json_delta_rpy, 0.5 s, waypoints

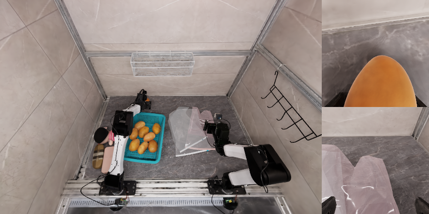R 374 -300 122, 94 -13 -32, -13 -99 4, 92. L 644 194 14, 72 -13 -68, -18 -98 1, 72. Camera -128 60 879, 65 0 -76, -1 -100 -1

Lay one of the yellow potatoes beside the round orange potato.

{"right": {"position": {"x": 0.0, "y": 0.0, "z": 0.1}}, "left": {"position": {"x": -28.5, "y": 3.9, "z": 97.5}, "rotation": {"roll": 1.5, "pitch": 1.7, "yaw": -1.9}, "grip": 0.73}}
